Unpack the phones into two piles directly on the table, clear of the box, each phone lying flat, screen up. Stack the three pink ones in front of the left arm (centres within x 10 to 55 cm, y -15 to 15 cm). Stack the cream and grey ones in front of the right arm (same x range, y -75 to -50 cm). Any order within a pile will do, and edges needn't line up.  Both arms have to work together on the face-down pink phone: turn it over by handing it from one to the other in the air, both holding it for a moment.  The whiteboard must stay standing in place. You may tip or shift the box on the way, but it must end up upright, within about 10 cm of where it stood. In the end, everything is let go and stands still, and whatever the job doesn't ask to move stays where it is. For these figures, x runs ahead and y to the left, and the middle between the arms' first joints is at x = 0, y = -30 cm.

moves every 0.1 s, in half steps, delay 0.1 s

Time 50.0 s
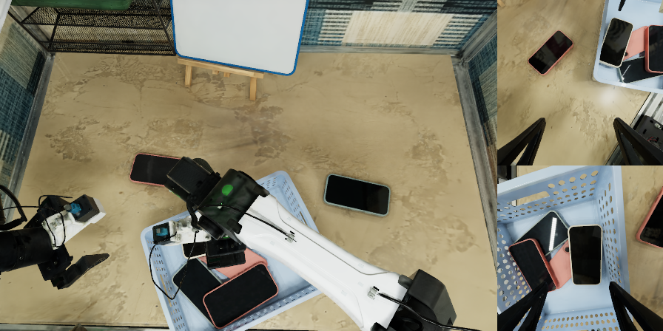C571 R483670267483598494484503599089 L428660268543587525555497417093

R482516499511524509500
R484516501510518507500
R488512499510512505500
R486506501510508505500
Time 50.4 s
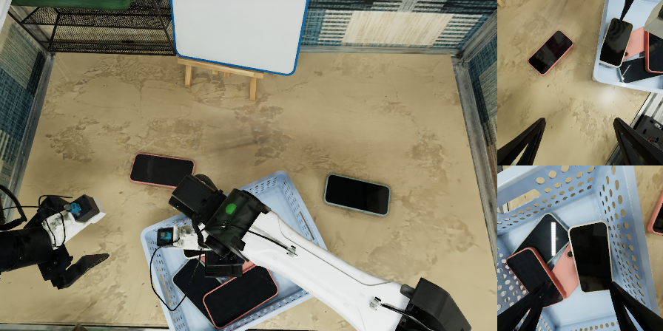C571 R483674265482598496496503600089 L428660268543587525555497417093

R488502503510506505500
R488502501508506505500
R490502501508506505500
R490502499508506505500
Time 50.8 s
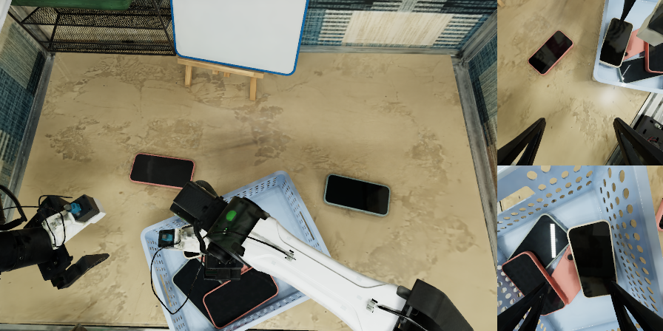C571 R483678264481598498500502600089 L428660268543587525555497417093

R490498501508504503500
R490492503508502503500
R490488505508500503500
R492488504508500503500
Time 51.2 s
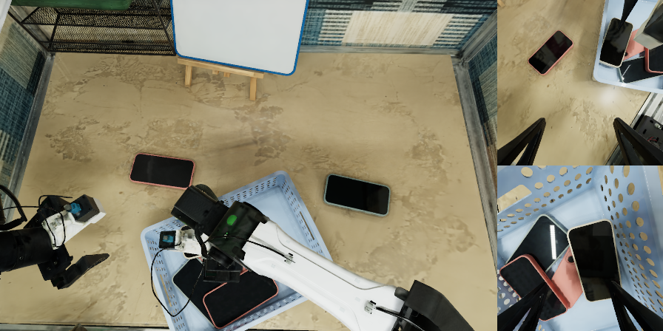C571 R483679264480598498502502600089 L428660268543587525555497417093

R494488504508498501500
R494488502508498501500
R496490502506498502500
R496492502
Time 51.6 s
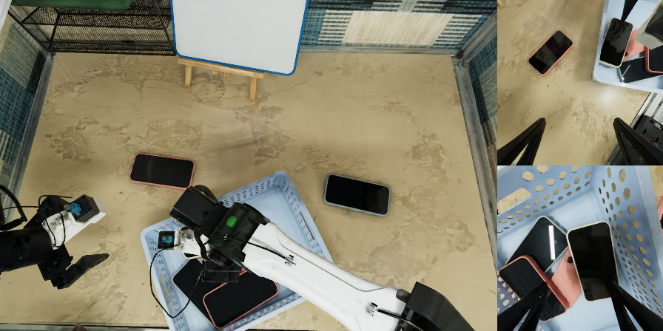C571 R482678264480598500502500600089 L428660268543587525555497417093

R498496502
hold
hold
hold
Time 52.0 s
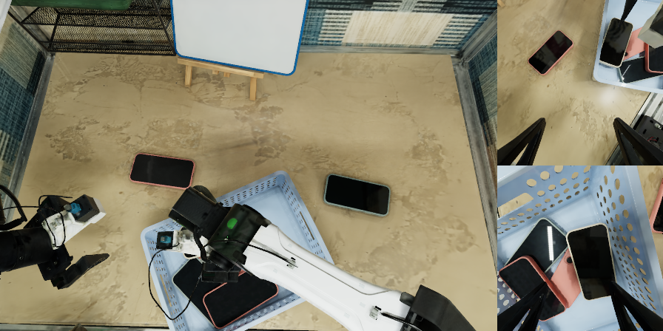C571 R482677264479598502502498600089 L428660268543587525555497417093

R501484512500494500496
R504464526500488498500
R503432554500474498481
R509416576500464496483
R519446585498458492473
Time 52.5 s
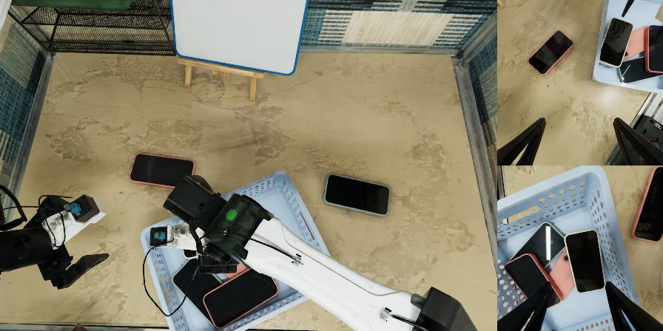C571 R480671267477597503497496600079 L428660268543587525555497417093

R533488574493452484481
R534522536487458481490
R530548532485456481483
R526556534487458485483
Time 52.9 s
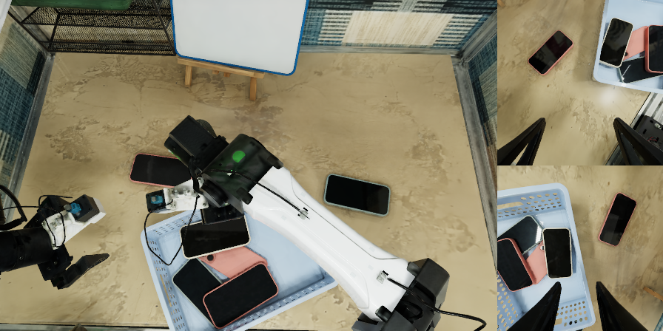C571 R481659284476597505478489597048 L428660268543587525555497417093

R516552535487462489491
R517562521487474491500
R516564503485484491500
R511564491486490493500
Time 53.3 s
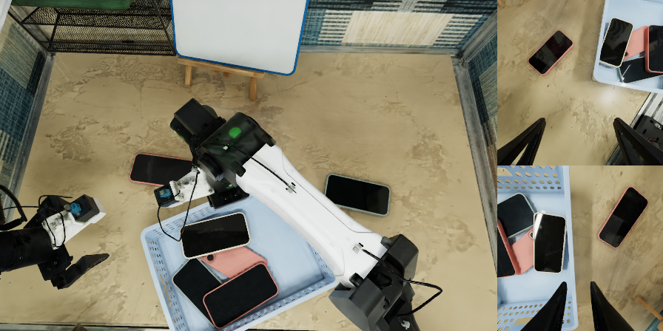C571 R482664290480598501463492593036 L428660268543587525555497417093

R505564492488494495500
R504562496488496495500
R502554498490498497500
R500548500490498499500
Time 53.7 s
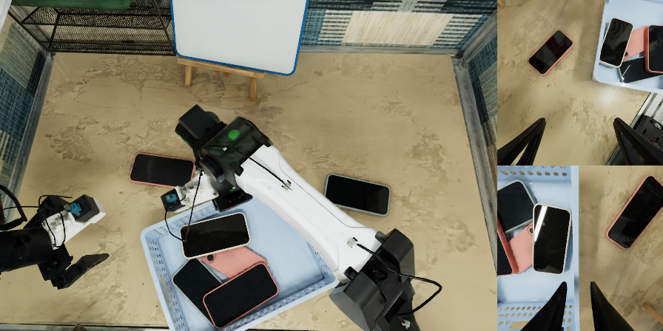C571 R483669289482598498460495592036 L428660268543587525555497417093

R502552498490500497500
R502552498488500497500
R504552498488500497500
R504548496488500497500
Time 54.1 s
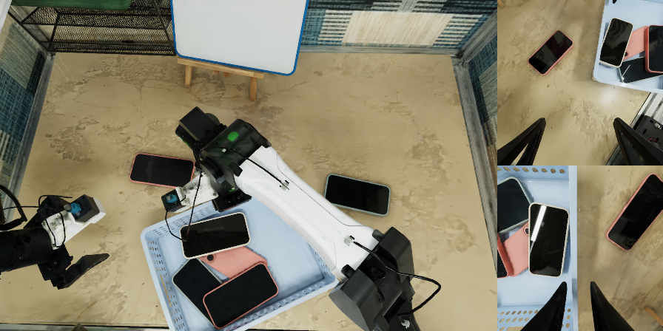C571 R483671290482598499460494592036 L428660268543587525555497417093

R506544494488500495500
R504540494488500495500
R506538496488500495500
R506538496490500497500
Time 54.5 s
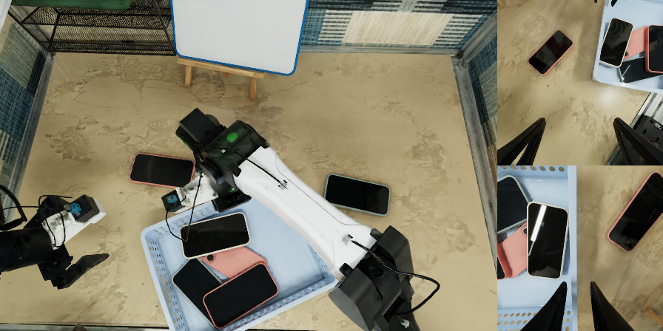C571 R483673290482598498460495592036 L428660268543587525555497417093

R506534496490500497500
R504528496492500497500
R504520496494498498500
R504510498
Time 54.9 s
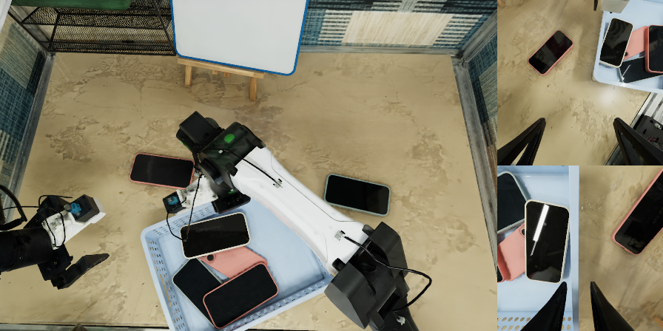C571 R483677289484599495460498592036 L428660268543587525555497417093

hold
R504496500
R502496500
hold
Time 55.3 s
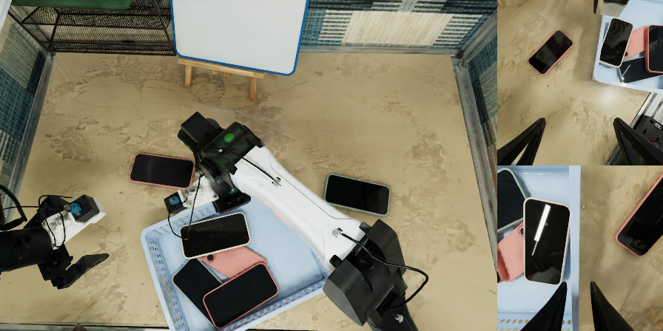C571 R483678289484598494459499591036 L428660268543587525555497417093

R502496498
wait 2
R500494500
R498492502
R498492502
R500514506
R501538512
R501556512
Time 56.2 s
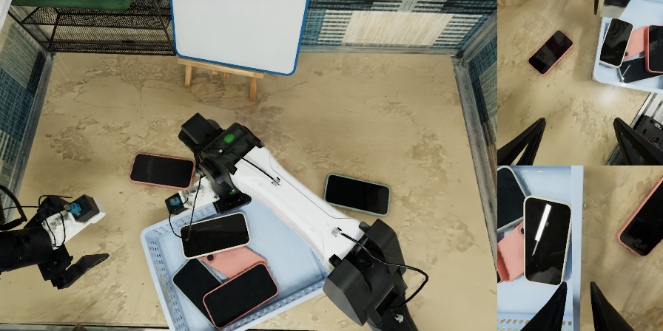C571 R484679288484599493459500591036 L428660268543587525555497417093

R499564516
R493556514
R491548513
R491536511
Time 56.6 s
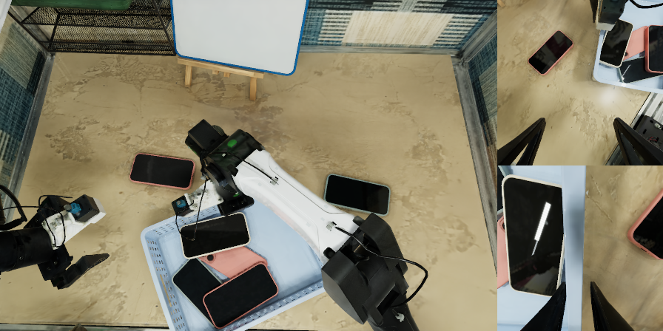C571 R485686289485599493459500591036 L428660268543587525555497417093

R493530508
R494524506
R496522504
R484520497
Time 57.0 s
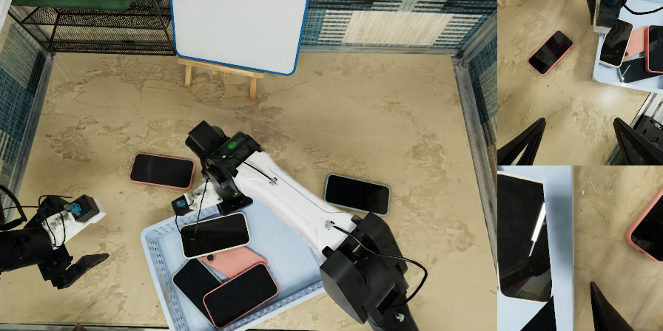C571 R484687290483598494459498591036 L428660268543587525555497417093

R473518488
R472516474498502498529
R474508462500502500529
R477504457500502500532
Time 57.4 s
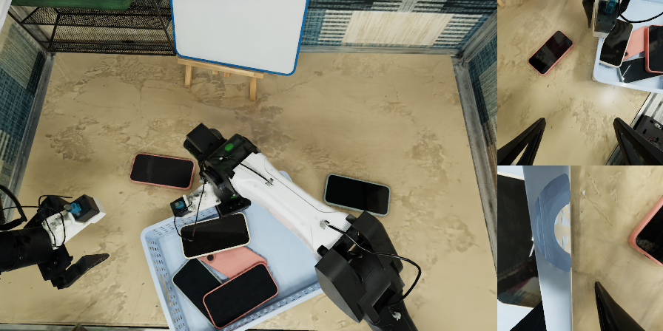C571 R483689289484598494459499591056 L428660268543587525555497417093

R485504457500502500517
R486480469498502500509
R487456483
R489414489
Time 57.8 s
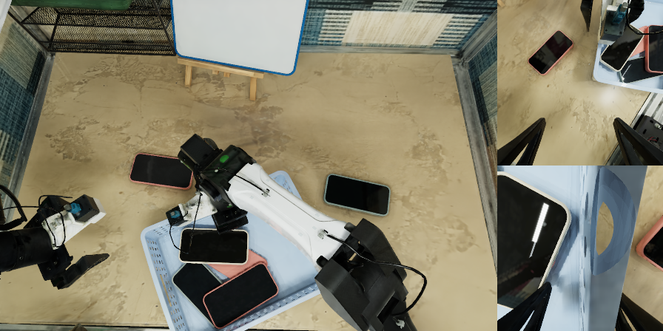C571 R481689285484599494460499591080 L428660268543587525555497417093

R488378493
R492374472498512502500
R503394444494522500500
R515442415490536497507
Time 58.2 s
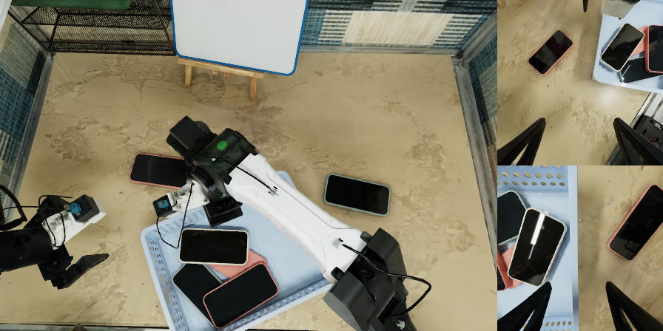C571 R479673286481598497462495593080 L428660268543587525555497417093

R512462409492544499507
R505484418498550504508
R492498438505550510500
R486500465509542511500
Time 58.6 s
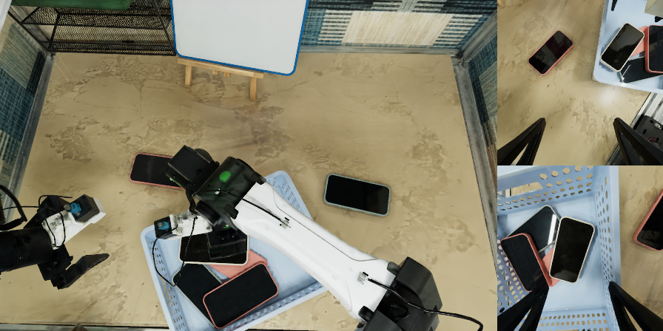C571 R483671270484599493479504598089 L428660268543587525555497417093

R479506487511534511500
R478506501513526511500
R482508501513522509500
R484502501511516509500
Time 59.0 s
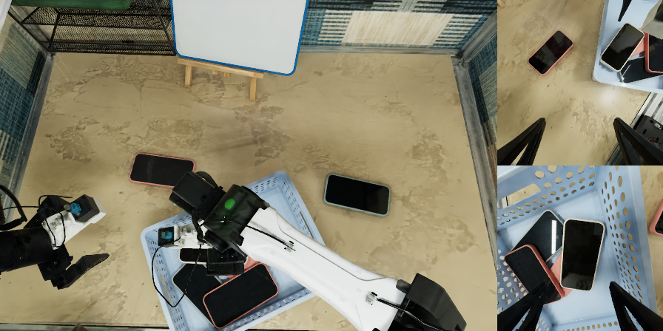C571 R484676266483598495494504600090 L428660268543587525555497417093

R482494503511512509500
R482490503511510509500
R484490501511510509500
R486492499510508507500
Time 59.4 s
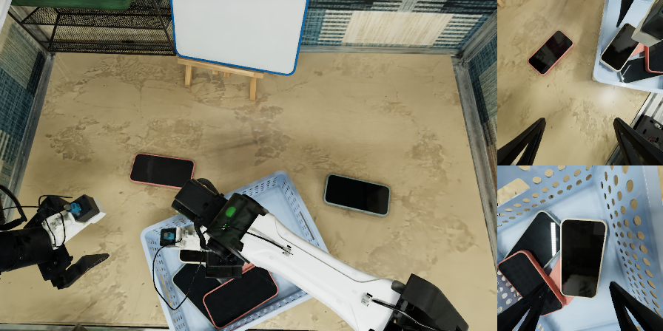C571 R483679265482598496499503600090 L428660268543587525555497417093

R486492499510508507500
R486488503510506507500
R486482505510504507500
R486478507510504507500
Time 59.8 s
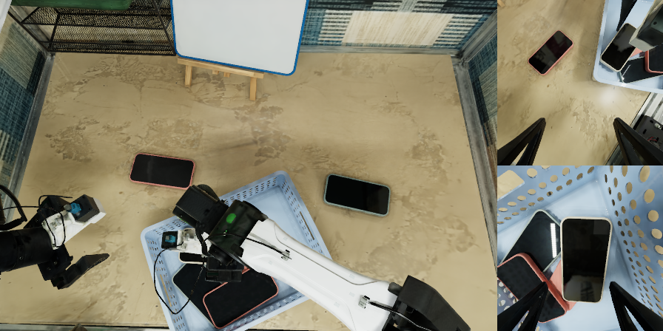C571 R484682263482598497502503600090 L428660268543587525555497417093

R488476507510504507500
R490476505508502505500
R490478505508502505500
R490480503508502505500
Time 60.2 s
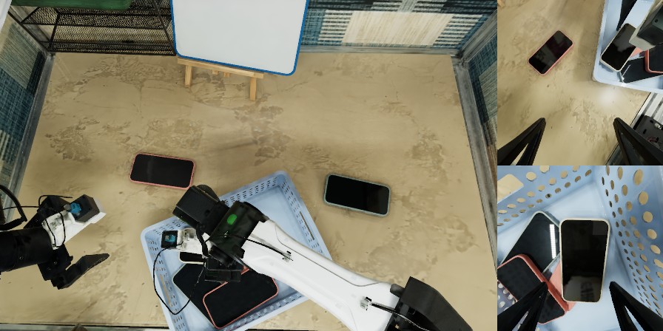C571 R483681264481598499502502600090 L428660268543587525555497417093

R492486504506502504500
R496494502
hold
R502504500
